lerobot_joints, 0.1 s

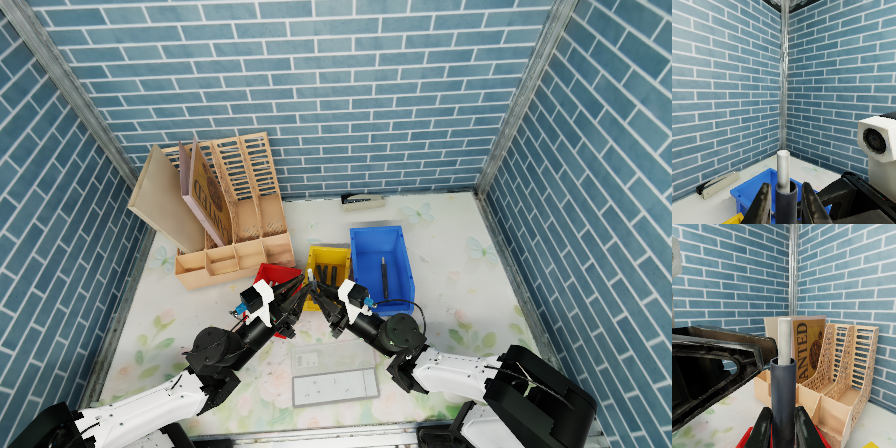R joints 45 81 24 72 -8 2, 259 -4 264, 57 79 24, 81 -58 0, 14. L joints -46 71 25 63 4 -2, 251 21 306, 61 -74 29, -78 -63 2, 18. Camera -61 -36 888, 62 -2 -79, -6 -100 -2
{"right_j1.pos": 45.5, "right_j2.pos": 81.3, "right_j3.pos": 23.9, "right_j4.pos": 71.9, "right_j5.pos": -8.2, "right_j6.pos": 2.0, "right_grip.pos": 16, "left_j1.pos": -46.5, "left_j2.pos": 71.3, "left_j3.pos": 25.0, "left_j4.pos": 63.3, "left_j5.pos": 3.8, "left_j6.pos": -2.2, "left_grip.pos": 21}

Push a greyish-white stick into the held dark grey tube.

{"right_j1.pos": 44.2, "right_j2.pos": 80.9, "right_j3.pos": 26.5, "right_j4.pos": 64.9, "right_j5.pos": -6.7, "right_j6.pos": 4.1, "right_grip.pos": 0, "left_j1.pos": -46.2, "left_j2.pos": 70.2, "left_j3.pos": 24.6, "left_j4.pos": 62.5, "left_j5.pos": 4.6, "left_j6.pos": -1.8, "left_grip.pos": 21}
